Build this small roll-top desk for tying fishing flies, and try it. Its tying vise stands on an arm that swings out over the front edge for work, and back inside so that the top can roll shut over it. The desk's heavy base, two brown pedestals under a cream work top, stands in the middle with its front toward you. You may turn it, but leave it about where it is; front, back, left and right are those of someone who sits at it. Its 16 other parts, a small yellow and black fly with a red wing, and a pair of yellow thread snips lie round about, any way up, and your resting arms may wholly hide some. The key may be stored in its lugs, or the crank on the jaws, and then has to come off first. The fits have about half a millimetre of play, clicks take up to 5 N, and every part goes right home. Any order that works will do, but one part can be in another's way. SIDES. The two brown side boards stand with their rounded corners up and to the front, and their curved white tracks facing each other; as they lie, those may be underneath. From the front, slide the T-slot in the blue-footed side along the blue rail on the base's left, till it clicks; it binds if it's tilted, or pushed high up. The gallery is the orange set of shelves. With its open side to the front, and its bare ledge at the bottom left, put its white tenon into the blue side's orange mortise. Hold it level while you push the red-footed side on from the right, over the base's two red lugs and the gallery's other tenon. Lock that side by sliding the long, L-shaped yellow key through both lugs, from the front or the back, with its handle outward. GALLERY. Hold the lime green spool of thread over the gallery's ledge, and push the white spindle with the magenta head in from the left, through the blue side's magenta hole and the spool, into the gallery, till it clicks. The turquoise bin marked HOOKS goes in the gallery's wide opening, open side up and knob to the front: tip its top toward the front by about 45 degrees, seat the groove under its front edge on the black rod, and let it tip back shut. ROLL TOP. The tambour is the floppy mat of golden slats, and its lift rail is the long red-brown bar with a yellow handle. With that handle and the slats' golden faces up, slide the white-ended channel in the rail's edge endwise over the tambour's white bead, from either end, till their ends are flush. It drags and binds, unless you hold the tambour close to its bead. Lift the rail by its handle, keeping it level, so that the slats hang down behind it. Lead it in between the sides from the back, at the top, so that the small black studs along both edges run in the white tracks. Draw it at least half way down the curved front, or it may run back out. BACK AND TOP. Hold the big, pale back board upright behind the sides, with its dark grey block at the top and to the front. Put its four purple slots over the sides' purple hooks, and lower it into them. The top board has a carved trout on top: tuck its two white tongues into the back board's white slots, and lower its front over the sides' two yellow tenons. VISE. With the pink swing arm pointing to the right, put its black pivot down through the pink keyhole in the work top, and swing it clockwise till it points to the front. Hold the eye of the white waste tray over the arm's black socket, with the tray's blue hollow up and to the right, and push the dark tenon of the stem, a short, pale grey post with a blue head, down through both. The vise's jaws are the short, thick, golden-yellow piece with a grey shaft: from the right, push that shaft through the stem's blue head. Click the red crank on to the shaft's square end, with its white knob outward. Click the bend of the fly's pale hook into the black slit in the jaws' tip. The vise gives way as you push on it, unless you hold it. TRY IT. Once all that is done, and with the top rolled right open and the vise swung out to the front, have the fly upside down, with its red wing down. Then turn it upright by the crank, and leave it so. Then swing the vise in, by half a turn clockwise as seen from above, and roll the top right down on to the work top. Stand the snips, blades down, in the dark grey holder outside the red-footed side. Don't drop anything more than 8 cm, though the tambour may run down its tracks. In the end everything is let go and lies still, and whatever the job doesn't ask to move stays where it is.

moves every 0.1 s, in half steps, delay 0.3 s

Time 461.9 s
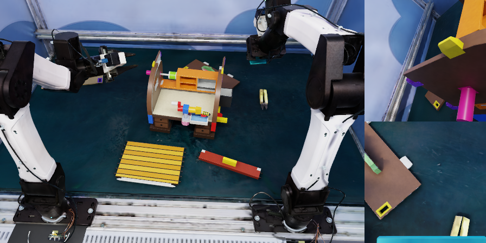C548 R566629440491582557599501514056 L471622425590508542522577439031

R450426495523466499490 L528466520447490484500
R442430493525464499490 L528468520444488484500
R436426493528464499490 L529468516444488484500
R436422496533464500490 L530468514444486484500
